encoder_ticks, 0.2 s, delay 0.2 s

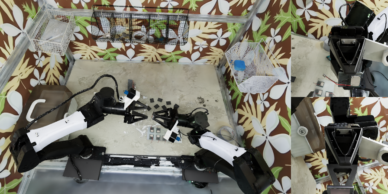R joints 34 57 13 61 -53 -61, 136 -42 273, 0 99 16, 26 -15 95, 22. L joints -45 54 37 5 41 -7, 146 7 283, 5 -98 -18, -96 -10 27, 54. Camera -169 -16 926, 52 3 -85, 9 -100 2
2438,2701,2197,2748,1441,1349,22,1535,2667,2466,2101,2515,1973,54

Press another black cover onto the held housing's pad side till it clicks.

2438,2701,2197,2748,1441,1349,9,1577,2945,2826,1679,2367,2016,54
